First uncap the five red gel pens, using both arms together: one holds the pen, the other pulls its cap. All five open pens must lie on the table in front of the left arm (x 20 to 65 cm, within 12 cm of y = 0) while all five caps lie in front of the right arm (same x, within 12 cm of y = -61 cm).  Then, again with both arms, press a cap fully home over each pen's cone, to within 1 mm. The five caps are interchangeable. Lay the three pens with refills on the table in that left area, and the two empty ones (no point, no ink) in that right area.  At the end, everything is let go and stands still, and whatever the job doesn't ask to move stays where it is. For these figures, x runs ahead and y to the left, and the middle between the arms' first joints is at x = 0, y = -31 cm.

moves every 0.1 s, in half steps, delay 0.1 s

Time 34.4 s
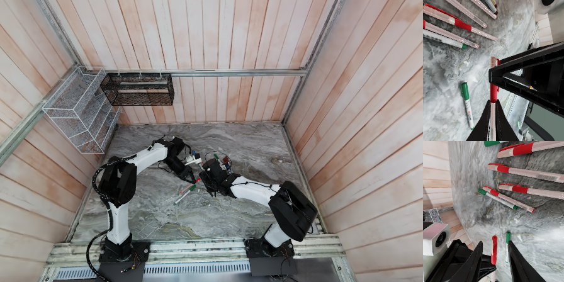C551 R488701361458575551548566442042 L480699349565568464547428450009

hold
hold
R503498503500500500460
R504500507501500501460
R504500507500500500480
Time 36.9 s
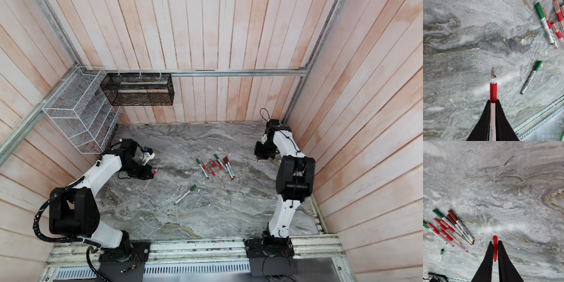C551 R563702386488598513596515475009 L425698356532593516593471478009

R598584468476446468492 L346574542509448549492
R557588473480462481492 L386586538508462539492
R525588477485476489492 L419596539507472529492
R505572479487486498492 L450586534508482517492
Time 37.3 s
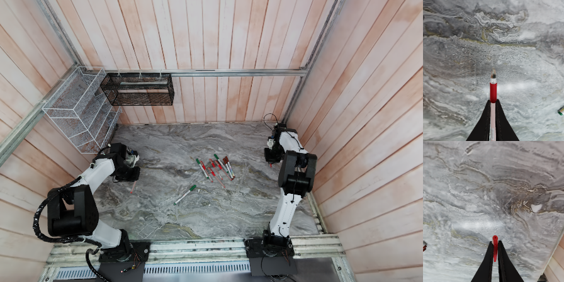C551 R579713384503600505600497496009 L406708358509597522600492497009

R498556483490492501492 L467570532508486512492
R497534484490494504492 L477542534511488509492
R494526481490496504492 L480528532511488506492
R493522477488498505492 L483520526508490506492
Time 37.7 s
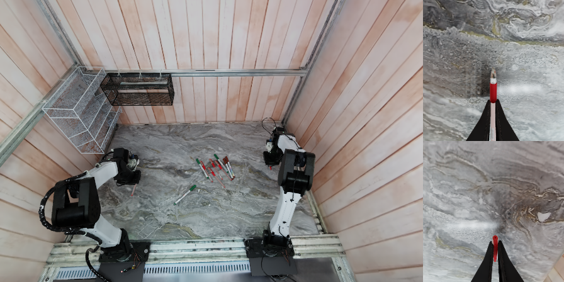C551 R580718384505600506600494500009 L403717359504597523600496500009

R491522473486498505492 L486520521504490504492
R490522471484498506492 L485518516504490504492
R490522471484498506492 L487520515503490503492
R491518473486498505492 L487518515503490503492
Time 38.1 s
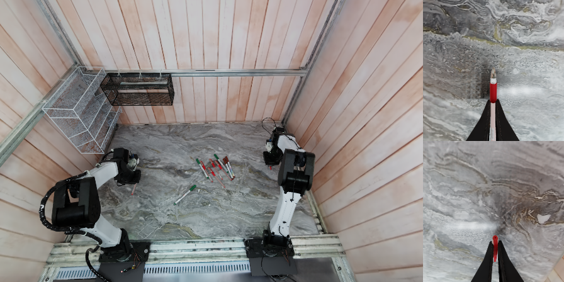C551 R580719385506600506600494501009 L403717360504597525600496500009

R493512477488500505492 L488518514503490503492
R495504483493500504492 L488516511501492504492
R498502491 L491510508501494501492
R496502496 L494504505
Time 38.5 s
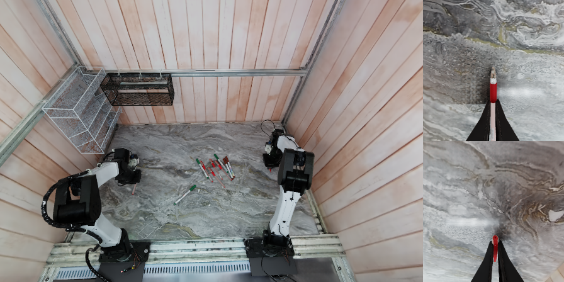C551 R579721382504600501600496502009 L402719362502597525600497503009

hold
hold
hold
hold
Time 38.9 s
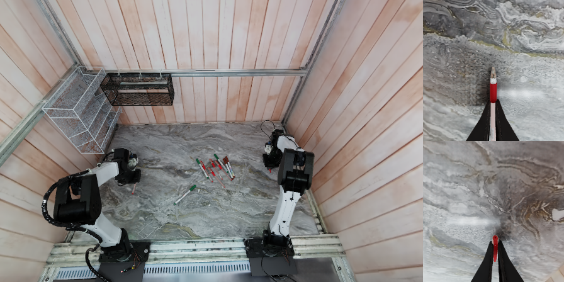C551 R579721381504600500600496502009 L401719362501597526600497505009

hold
hold
R501490501504500499514 L501490499503502500514
R501480501506500497513 L501480499507502502514
R501470504509500498511 L501472499510502502512
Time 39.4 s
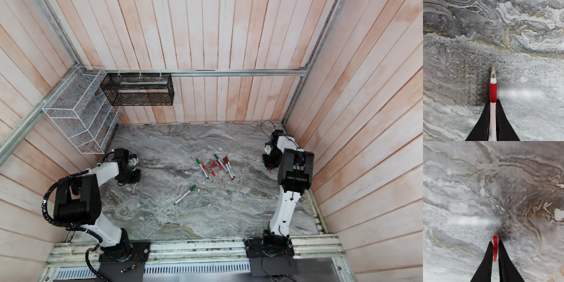C551 R578722380503600499600497502016 L401719362501597526600497505016

R502458509513500496500 L501462501513502502500
R504440510513500496500 L500442506513500502500
R502424511513500496500 L500434506507500502500
R484424512513496496500 L501440501499502501500
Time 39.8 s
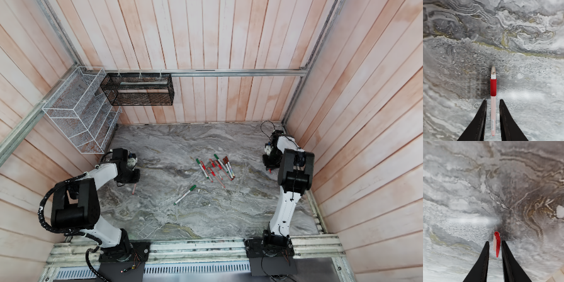C551 R578721380503600499600497502021 L401716362501596529600498505022

R464430514513492496500 L500444506492502500500
R419444512511482498500 L500458503494502500500
R383452511511476498500 L501474499
R355460507513470499500 L502490493
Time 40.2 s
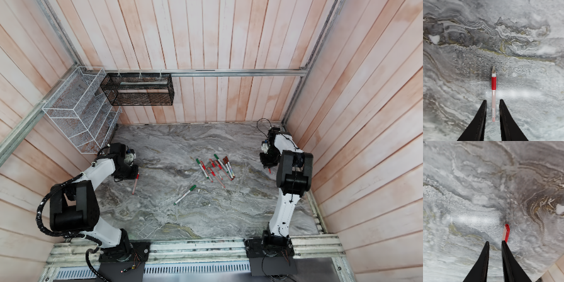C551 R571716380503600501600497509021 L401709363501596527600498505022

R346466503511470501500 L502492496
R344468504511472501500 L501490501
R344468507511474501500 L500490503
R342468511513474502500 L501490504
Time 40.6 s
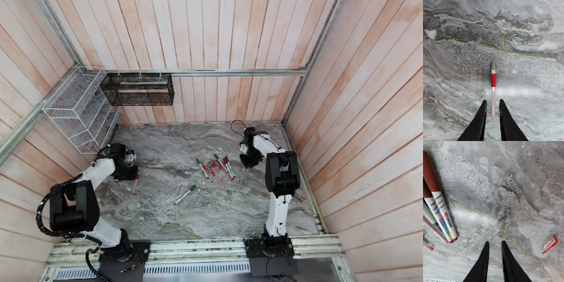C551 R545715378503600502595497530021 L401709361501597525600497505022

R341472515511474503500 L500490506
R342484511507474502500 L500490506
R344490507504474502500 L501494504
R357492503504476502500 L500496503
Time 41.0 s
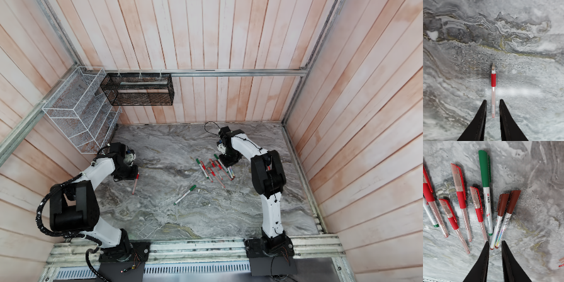C551 R518713379501600506588496548021 L401709362501597525600497505022

R371490504504478502500
R412496504504488502500
R446506506503494500500
R479502503
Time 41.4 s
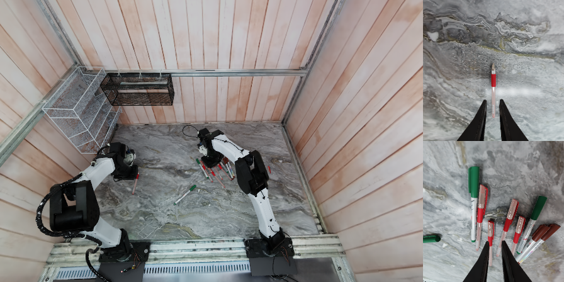C551 R498714378500600507580496561021 L401708362501597525600498504022

R491494508
R494486511506504503500
R494484514506504503500
R494484514506504503500
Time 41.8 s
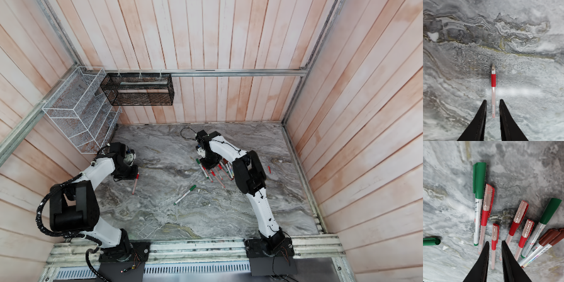C551 R497716377501600505579496561021 L401708362501597525600498504022

R494484514506504503500
R494486511506504503500
R498492507
R498494504
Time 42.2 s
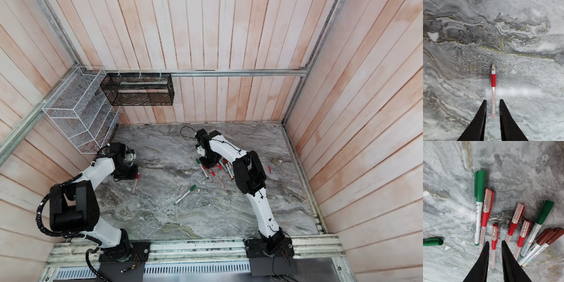C551 R496715378500600506580496560021 L401708362501597525600498504022

R498494504
R498494504
R498494504
R498494504
R500496503
R500496503
R500496503
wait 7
R501508501499500499500
R503516503497502497500
R503530503493502495500
R503544500492500494500
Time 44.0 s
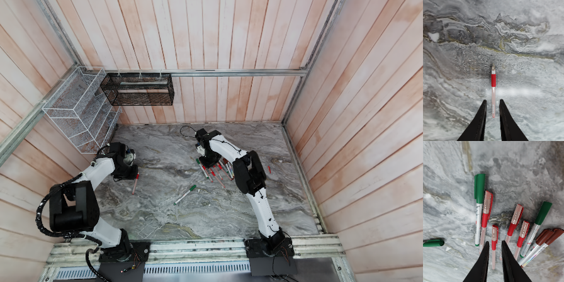C551 R495714379499600508580496560021 L401708362501597526600498504022

R504556496488500492500
R508562490486500491500
R507550493488502492500
R507538493492502494500
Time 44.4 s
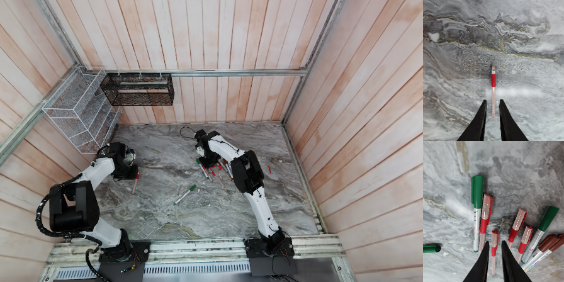C551 R495718379500600506580496560021 L401708362501597526600498504022

R506528495493500495500
R507526493493500495500
R507526493493500495500
R507526493493502495500
R507526493493502495500
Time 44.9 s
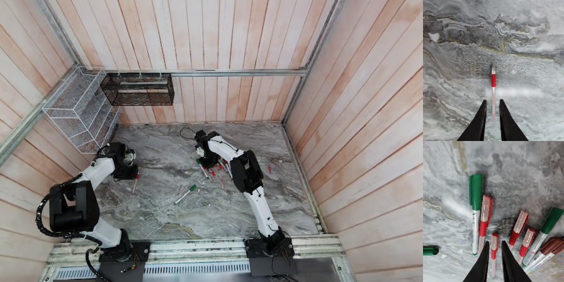C551 R495719379501600505580496560021 L401708362501597526600498504022

R506520495494500497500
R503510494
hold
hold
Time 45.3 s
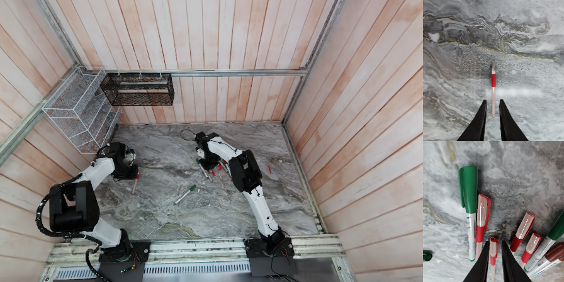C551 R496722379502600503580497560021 L401708362501597526600498504022

hold
R501500499499500499480 L500500500500500500518
R501502499499500499480 L500500500500500500518
R501502499499500499489 L500500500500500500510
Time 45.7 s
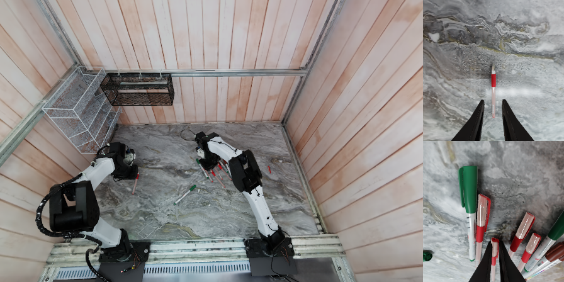C551 R496722379502600502580497560013 L401708362501597526600498504035

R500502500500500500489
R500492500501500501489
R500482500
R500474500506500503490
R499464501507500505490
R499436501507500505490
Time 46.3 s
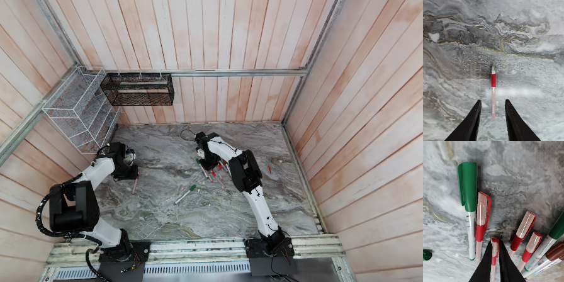C551 R496722378503600502580497560013 L401708362501597526600498504040

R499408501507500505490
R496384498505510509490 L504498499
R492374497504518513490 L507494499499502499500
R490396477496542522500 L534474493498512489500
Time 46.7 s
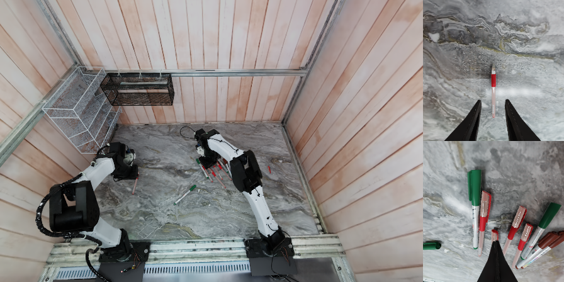C551 R496715379502600502581497558000 L401708362501597526600498504040

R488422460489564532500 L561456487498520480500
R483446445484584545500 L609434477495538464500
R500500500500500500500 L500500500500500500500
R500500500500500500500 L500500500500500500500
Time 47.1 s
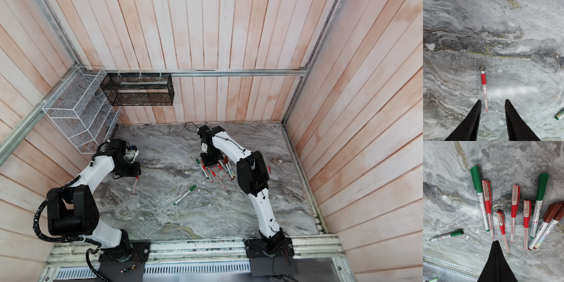C551 R496707374493600497593507535000 L408700363509595528600492495040

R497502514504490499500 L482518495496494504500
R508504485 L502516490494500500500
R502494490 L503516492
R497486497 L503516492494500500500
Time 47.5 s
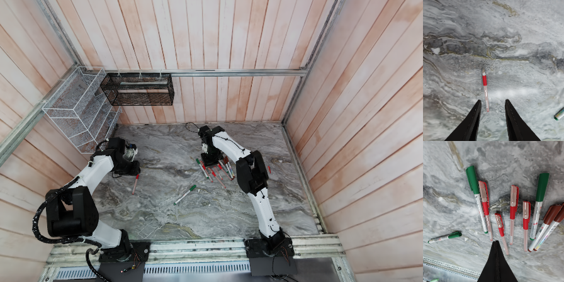C551 R497709375495600496593506536000 L406700364508595530600493496040

R497486497 L503516492494500500500
R511476498503502500500 L517516490493496498482
R526466498503504500500 L532514490493494498482
R568442500504510499500 L571514492493486498489
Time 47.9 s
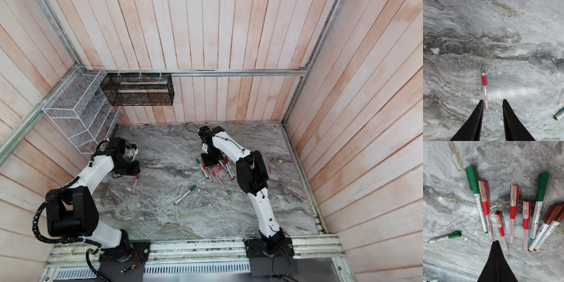C551 R497709375495600496593506536000 L407700364508595530600493496027

R603422504506516497500 L598514492493476498500
R643424508506522495500 L631514492493466495500
R660438509506524492500 L640514494493456495500
R667466502503524489500 L643514500493448495500
